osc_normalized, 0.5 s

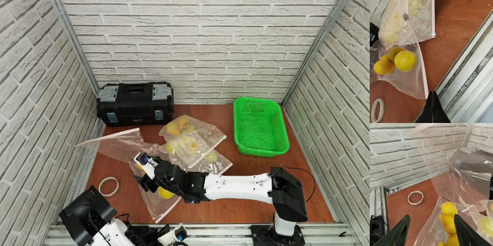R 188 223 222, 50 79 -37, 85 -53 3, 69. L 17 134 72, 74 -27 -62, -64 -55 -53, 0. Camera -127 67 883, 63 -1 -78, -1 -100 0

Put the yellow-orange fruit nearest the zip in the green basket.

[-0.148, -0.257, -0.316, -0.455, 0.199, -0.074, -0.53, 0.000, 0.000, 0.000, 0.000, 0.000, 0.000, 1.00]
